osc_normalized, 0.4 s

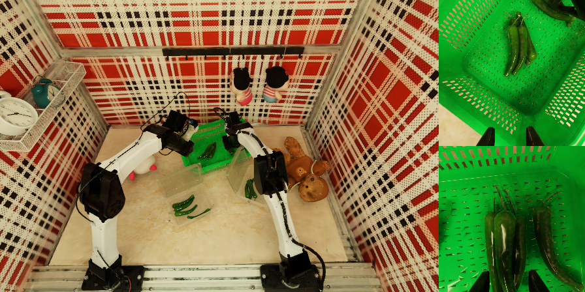R 576 -125 46, 43 11 -90, 26 -96 1, 36. L 462 69 159, 43 -26 -86, -55 -83 -2, 29. Camera -122 -65 877, 64 0 -77, -1 -100 -1

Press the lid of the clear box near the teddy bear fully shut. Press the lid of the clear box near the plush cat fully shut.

[-0.239, 0.113, 0.440, 0.019, -0.001, -0.194, 0.35, -0.332, 0.247, 0.005, 0.087, 0.121, -0.166, 0.59]
